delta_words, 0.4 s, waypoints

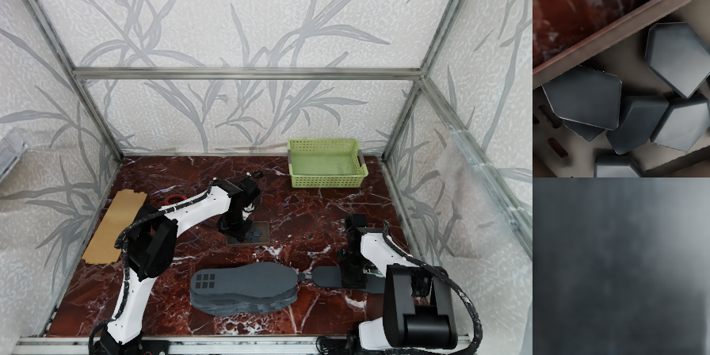R 249 874 332, -2 100 -1, -2 -1 -100, 65. L -100 857 460, -1 100 -1, 90 0 -43, 42. Camera 888, 0 76 64, 100 0 0

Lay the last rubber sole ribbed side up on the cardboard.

R left 4 up 40 away 9 tipaway 0 close 41 L left 2 up 37 away 1 tipright 1 open 1
